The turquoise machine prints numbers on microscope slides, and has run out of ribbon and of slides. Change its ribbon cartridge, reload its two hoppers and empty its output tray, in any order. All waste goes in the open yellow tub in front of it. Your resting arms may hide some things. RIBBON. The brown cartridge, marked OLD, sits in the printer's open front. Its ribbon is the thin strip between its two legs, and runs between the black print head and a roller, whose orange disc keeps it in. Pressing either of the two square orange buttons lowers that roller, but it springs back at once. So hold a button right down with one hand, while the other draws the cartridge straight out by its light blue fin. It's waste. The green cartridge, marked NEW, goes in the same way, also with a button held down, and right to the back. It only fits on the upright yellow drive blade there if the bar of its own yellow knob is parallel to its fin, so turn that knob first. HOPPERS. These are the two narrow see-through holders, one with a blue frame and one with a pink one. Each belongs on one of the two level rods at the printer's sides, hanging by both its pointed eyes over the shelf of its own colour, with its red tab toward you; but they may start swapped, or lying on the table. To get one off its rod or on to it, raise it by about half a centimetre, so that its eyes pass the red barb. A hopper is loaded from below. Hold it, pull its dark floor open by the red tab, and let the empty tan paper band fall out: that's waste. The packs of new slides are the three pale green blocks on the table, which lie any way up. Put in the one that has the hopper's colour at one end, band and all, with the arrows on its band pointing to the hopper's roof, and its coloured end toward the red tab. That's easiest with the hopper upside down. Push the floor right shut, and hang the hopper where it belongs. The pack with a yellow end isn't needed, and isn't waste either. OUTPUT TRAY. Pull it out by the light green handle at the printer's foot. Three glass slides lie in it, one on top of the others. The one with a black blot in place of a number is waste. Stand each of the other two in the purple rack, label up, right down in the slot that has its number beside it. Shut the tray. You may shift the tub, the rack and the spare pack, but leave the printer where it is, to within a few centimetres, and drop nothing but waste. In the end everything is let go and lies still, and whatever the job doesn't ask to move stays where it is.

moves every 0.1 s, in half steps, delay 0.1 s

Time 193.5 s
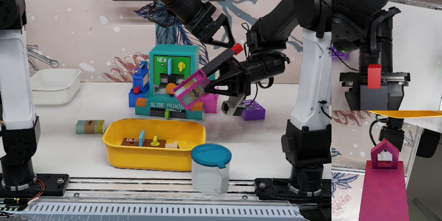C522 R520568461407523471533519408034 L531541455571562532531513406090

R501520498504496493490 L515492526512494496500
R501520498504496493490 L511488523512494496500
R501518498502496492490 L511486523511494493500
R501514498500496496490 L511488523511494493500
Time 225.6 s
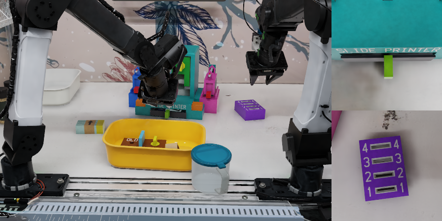C522 R566584512498583555600500505043 L497599506517573566598498478036

R497496505
hold
R499506497
R501506498
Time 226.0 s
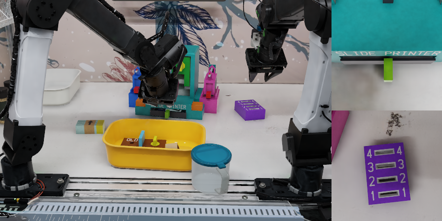C522 R565582513496583556600500507043 L498599507517573566598497479036

R501506498
R501506498
R500506500
R500506500
R500504500
R500504500
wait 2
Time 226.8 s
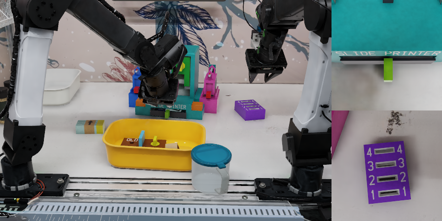C522 R565583513496583556600501507043 L498599507517573566598497479036

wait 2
L513508524508500495500
L525516548515502491500
L524532557514502492500
L518536551512504496500
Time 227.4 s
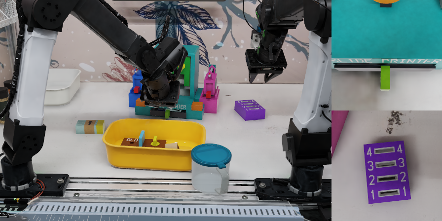C522 R565583513496583555600501507043 L499602510518571568598495480036

L515528544509504496500
L515520540508506498500
L509520536504504500500
L503522533503502502500
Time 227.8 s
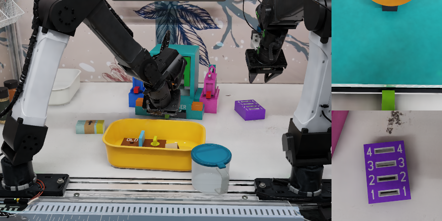C522 R565583513496583555600501507043 L500610516518570569598495480036

L504516521
L503512511501502503500
L506502506
L506496506
